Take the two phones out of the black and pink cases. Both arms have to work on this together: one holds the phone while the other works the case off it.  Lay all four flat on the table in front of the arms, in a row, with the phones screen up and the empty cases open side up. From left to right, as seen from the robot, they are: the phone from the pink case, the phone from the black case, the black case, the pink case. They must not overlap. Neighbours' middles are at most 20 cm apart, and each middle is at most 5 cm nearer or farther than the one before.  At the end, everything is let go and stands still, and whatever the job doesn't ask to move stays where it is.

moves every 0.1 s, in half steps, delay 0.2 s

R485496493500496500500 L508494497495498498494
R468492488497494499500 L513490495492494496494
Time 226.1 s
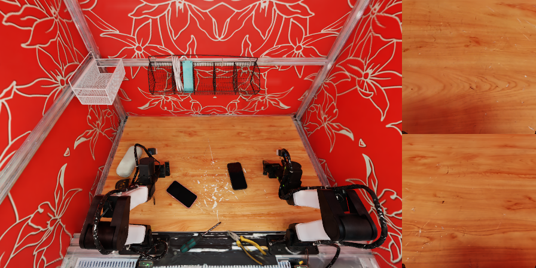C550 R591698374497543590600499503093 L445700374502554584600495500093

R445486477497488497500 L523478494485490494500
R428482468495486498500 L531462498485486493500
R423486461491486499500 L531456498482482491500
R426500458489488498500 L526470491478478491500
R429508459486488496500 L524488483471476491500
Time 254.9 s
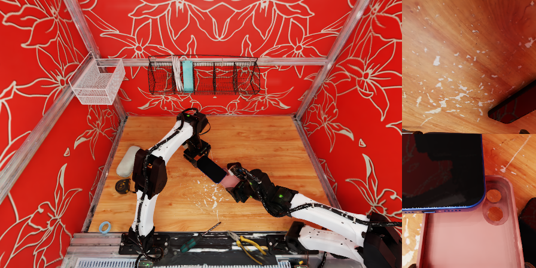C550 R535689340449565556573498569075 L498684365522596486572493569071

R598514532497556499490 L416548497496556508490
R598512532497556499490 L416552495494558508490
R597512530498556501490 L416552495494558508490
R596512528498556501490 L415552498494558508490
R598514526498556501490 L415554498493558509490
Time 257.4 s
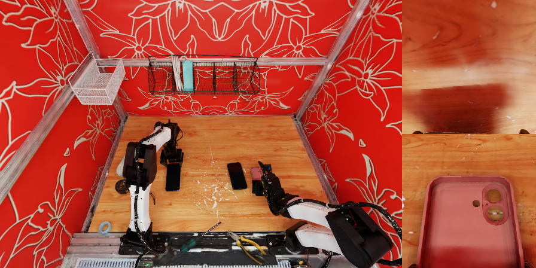C550 R574712354499567575600500501075 L463710373505599484600495501071

L487530475485500505490
L488526477487500505490
L493514486491502505490
L496506493
hold
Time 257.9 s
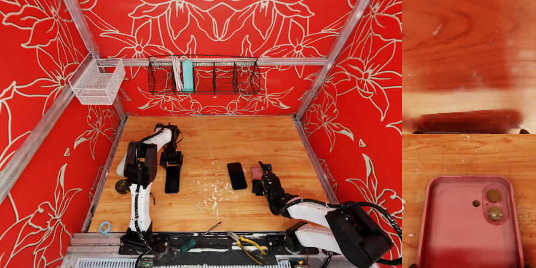C550 R574712354499566575600500501075 L462713370504598479600496502071

hold
hold
hold
R503498501500502500519 L500500500500500500523
R503498501500502500519 L500500500500500500523
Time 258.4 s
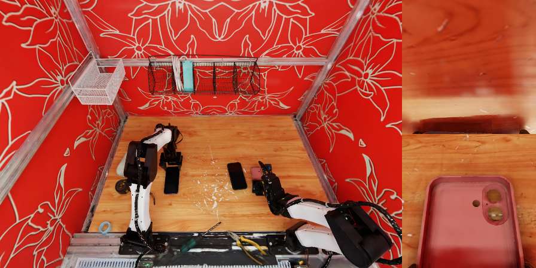C550 R574712354500566575600500501075 L461714370503598478600497501071

R502498499500502500517 L500500500500500500516
hold
L500496500
R500498500 L500492500
R498494501 L500472500
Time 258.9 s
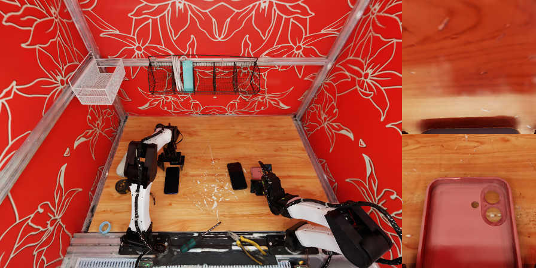C550 R575712354500566575600500500092 L461714370503598478600498501092

R498490501 L501452502
R498476501 L505424502502498499500
R499462503 L510402505504496499500
R498462505 L510410499504494499500
R496452501 L529416486504484499495
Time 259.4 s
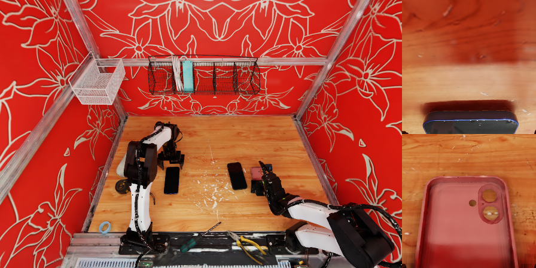C550 R575710354501566575600499500092 L461709370502597476600498501092

R497444497 L548420475506474500495
R485434493495498498500 L574426470509462501500
R473436490495496498500 L592432472513454500500
R475468483492496496500 L572444482511460496500
R461488480490496497500 L571454480511456496500
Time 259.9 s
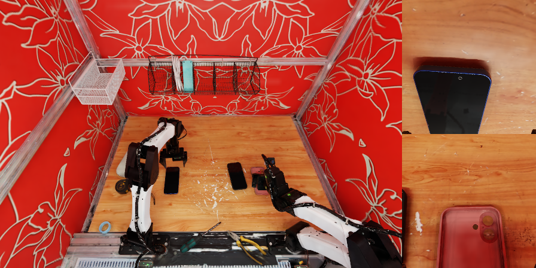C550 R573697356499563577600501500092 L468700367501597476599502511088

R446494478490496497500 L573458479509450497500
R449490486496496499500 L562462483509458497500
R444490490498498501500 L572460482511456496500
R439494489498498501500 L578460480511452496500
R444496490 L564462484511458496500
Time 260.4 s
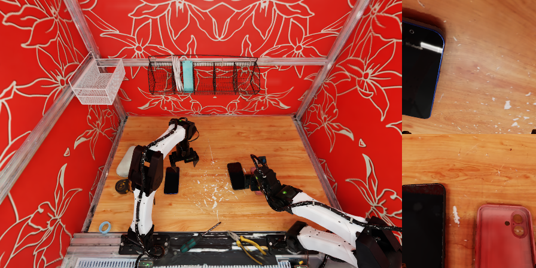C550 R563693353495566575600499507092 L480697362503597478595504532088

R447504493501498502500 L572460482513456495500
R456514496 L570460482513456494500
R456518496501500502500 L565460486513458494500
R463516502 L561460487513462494500
R471508508506502506500 L554460490510466492500
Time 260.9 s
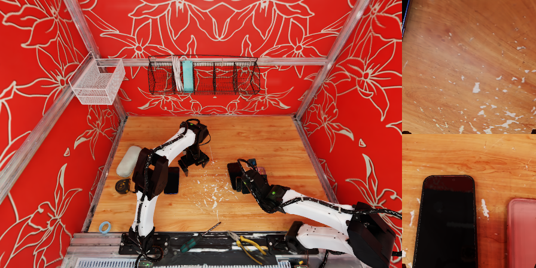C550 R553697350493568573599498511092 L493695357505598481585506552088

R473508507506502506500 L549460496512470492500
R479510505506500504500 L544458500512474492500
R484512501 L541458503511478490500
R487512500 L535460503511482490500
R490516497 L532464502511484490500
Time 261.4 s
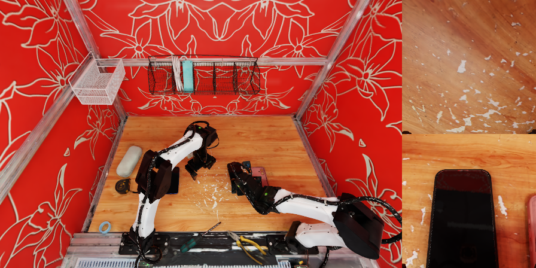C550 R548700350492567574599498511092 L500695354505598483576507565088

R494522496 L532464502509484490500
R496524495 L534464501509486490500
R498522494 L532464502511488490500
R498516494 L526466502509490490500
R498512494 L520470504509492490500
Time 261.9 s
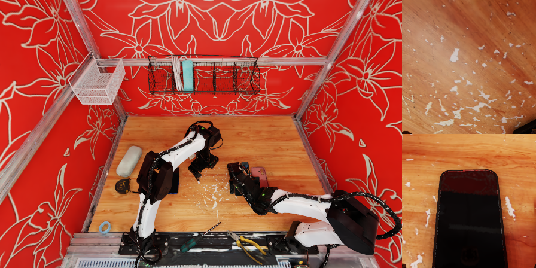C550 R546702351492566575599499511092 L504693353506599485571506570088

R500510494 L516470505509494490500
R500512494 L516470505509496490500
R502512495 L515470506507496491500
R502512495 L514470504507498491500
R502510495 L514470504507498491500
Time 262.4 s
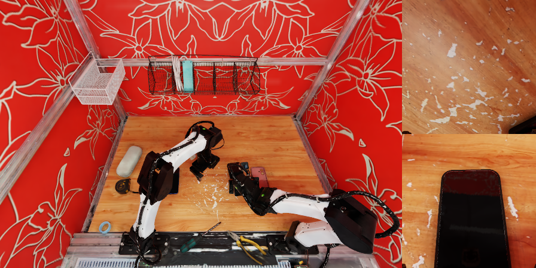C550 R546702351492566575599500511092 L505693353507599485569506572088

R501506496 L511474502507498491500
L508480504504500494500
L505492502
hold
L497508497
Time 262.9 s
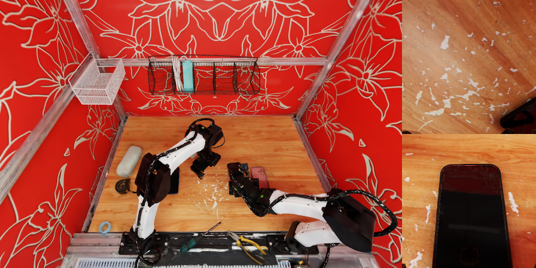C550 R546703350492566575599499511092 L507689354511599490568500573088

L497508497
L497508497
L497508497
L497508497
L497508497
L497508497
L497508497
L497508499
L497508499
L499508498
L499506498
L499504498
hold
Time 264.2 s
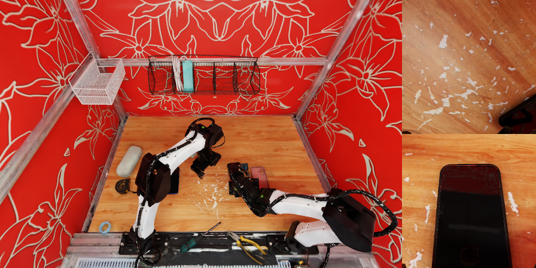C550 R546703350492566575599499511092 L507689354511599490568500573088

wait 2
R500496506
R499492511
R498486526
R495482535498498501500
R492480537
R486484534499494504500
R484492529499492504500
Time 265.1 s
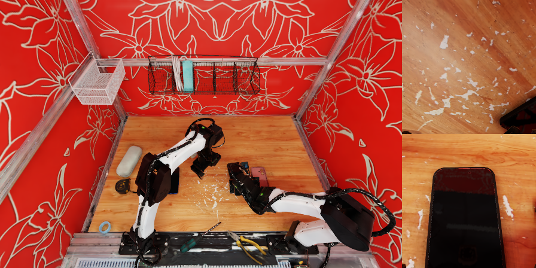C550 R547703353494566574600498509092 L507689353510599489568501573088

R484494529499494504500
R481490530502494506500
R478484529502494506500
R480484528504494507500
R480488528504494507500
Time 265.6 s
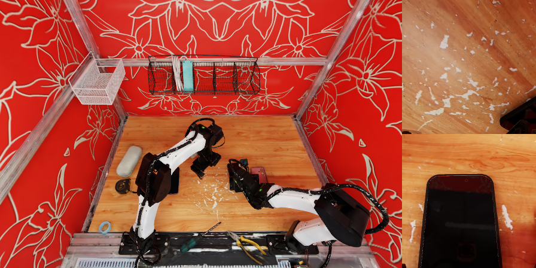C550 R548705356495568573599497510092 L507689353510599489568501573088

R483490525503496508500
R484488520502496506500
R484484516503496508500
R482482517504496507500
R482482517503496508500
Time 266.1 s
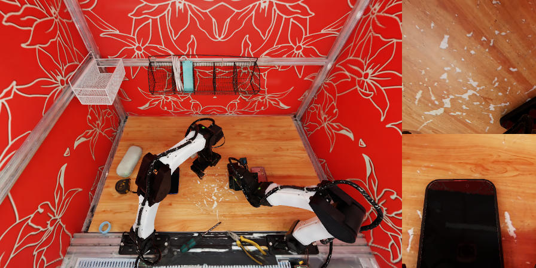C550 R547706358494568573599497511092 L507689353510599489568501573088

R484482514502496506500
R487484511502496506500
R491492505
hold
hold
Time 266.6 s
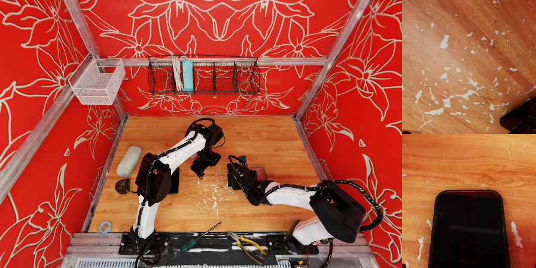C550 R545704360491567574599499512092 L507689353510599489568501573088

hold
hold
R502510499
R501520497
R501528496
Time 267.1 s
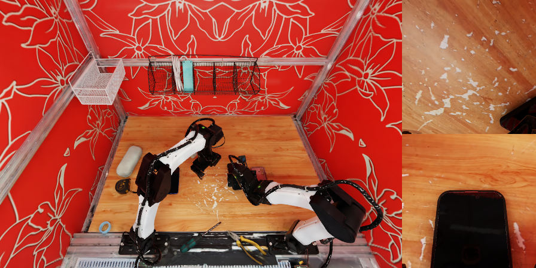C550 R545704360490567574599500513092 L507689353510599489568501573088

R506536492
R507538491
R507536491
R506528492
R507526491
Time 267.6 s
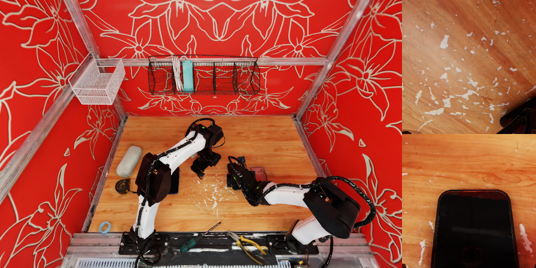C550 R544707361490566575599501513092 L507689353510599489568501573088

R507526491
R507528489
R509532489
R509530489
R509526489
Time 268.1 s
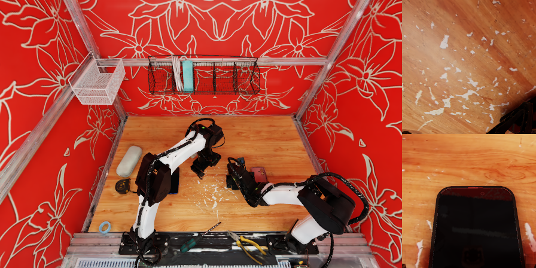C550 R544709361489565575599501513092 L507689353510599489568501573088

R509522489
R507518489
R509516489
R511518488496502495500
R511518488496502495500
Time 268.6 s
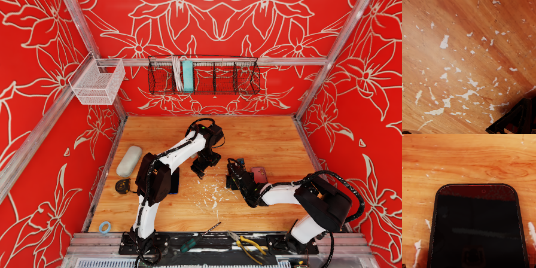C550 R544710361489565575599501513092 L507689353510599489568501573088

R509516489
R508510493
R505504496
R504502499
R503502497
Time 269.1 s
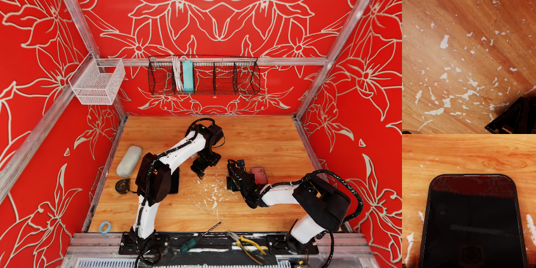C550 R545712360490566574599500513092 L507689353510599489568501573088

hold
hold
hold
hold
hold
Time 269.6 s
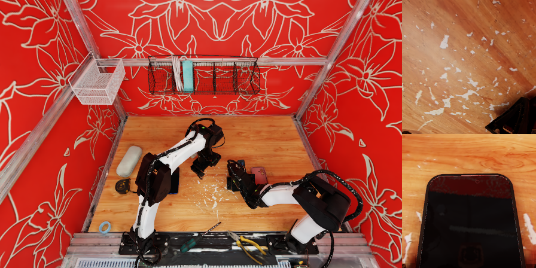C550 R545712360491566575599500512092 L507689353510599489568501573088

R501504497
R501508497
R501508497
R502506499
R502506499497498499460
R501506497497498499460
R501506497497500499460
R501506497497498499460
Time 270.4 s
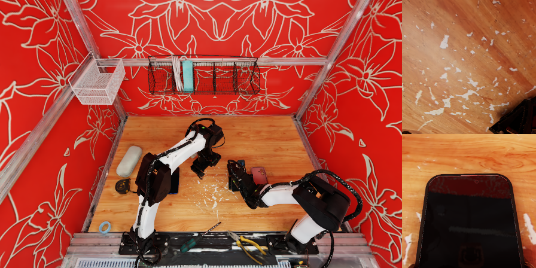C550 R545712360491566575599500511075 L507689353510599489568501573088

R501506497497498499460
R501494497500498500490
R501480497
R501452497505498502490
R502422499508500504490
R497418503511500507490
R485398512515498512490
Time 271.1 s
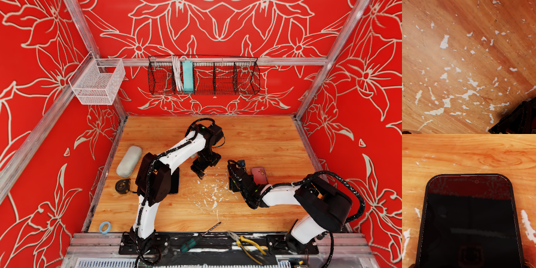C550 R546712359492567573599498512075 L507689353510599489568501573088

R475384515520494514490
R463386509518482515490
R450394502519472517490
R440418491513460514490
R435434482510454511490
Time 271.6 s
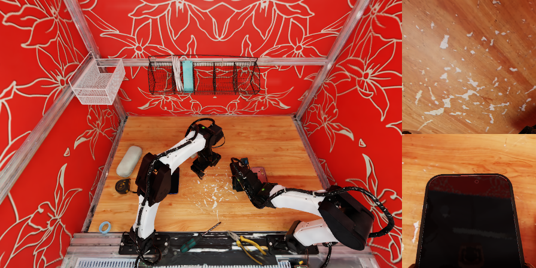C550 R547702356490567573599498516075 L507689353510599489568501573088

R431440477510450511490
R432440475510446511490
R433442472510446511490 L511494507496500495485
R435446470510446511490 L521488512493500492485
R437448471510448511490 L537484515489500487492
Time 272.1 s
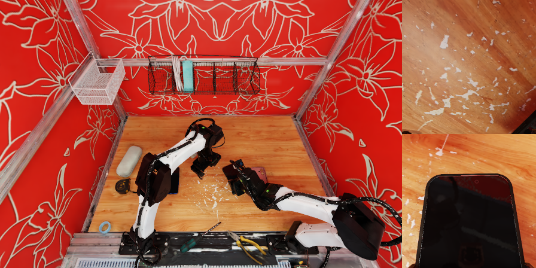C550 R540699350471570565591498542075 L507689353510599489568501573084

R441448476511454513490 L544480517490500484500
R447446482511462513490 L541480509490500484500
R452442491512470517490 L532488500492498490500
R458438500512478517490 L523494494496498493500
R460434505515484520490 L520496491
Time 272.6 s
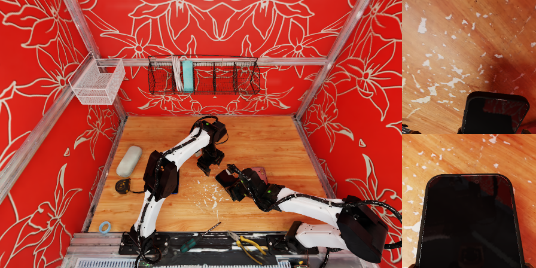C550 R534700343457574552577498564075 L513689356516597483569501573073

R462432511515486520490 L520498491
R460430514518488521490 L519500493
R463430517518492521490 L518504496
R464430519518494521490 L516506497
R467430520518496521490 L514506497
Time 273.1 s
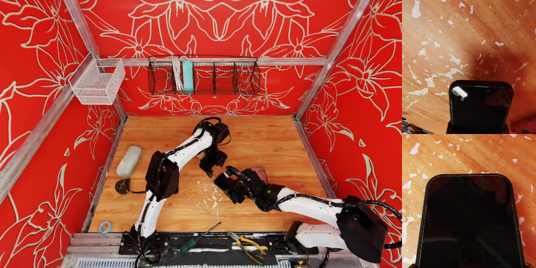C550 R533701341454575547571499570075 L516689353518597481569502572073

R467428520518496521490 L511502502
R467430520518496521490 L508498506
R467428520518496521490 L506496506
R467434520515496520490 L506496506
R470446519514498516490 L506496506
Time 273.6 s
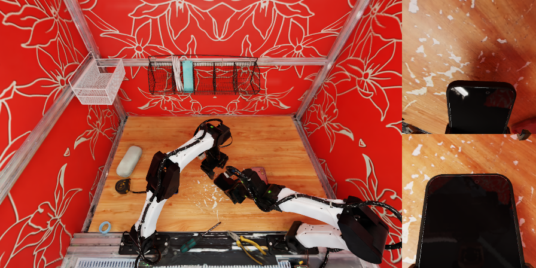C550 R533700341453574548571499571075 L517690352517597481569502572073

R481468513508498512490 L506496504
R493490504504500505490 L503496503
L503496501
hold
R503504501
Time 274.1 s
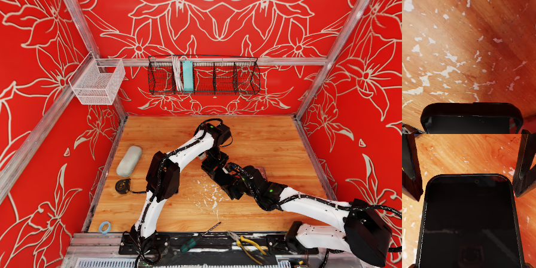C550 R529692343446567552569500572075 L518690353518597481568501573073

R502504499
R502504499
R504504499
R502504499
R502504499
R502504499
R502504499
R502504499
R502504499
R502504499
R502504499
R502504499
R502504499
R502504499
R502504499
hold
R502502499
R502498499
R502492499
R502484499
R502474499
R500462500
R497450503
R496454506
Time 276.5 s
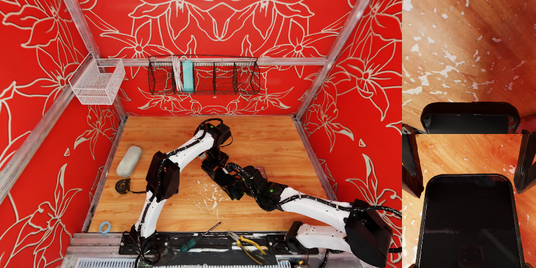C550 R529692343447568551569500572075 L518690353519596482568501573073

R497466503
R496472506 L498504501
R494472506 L498506501
R494472506 L499506503
R494472506 L498506501
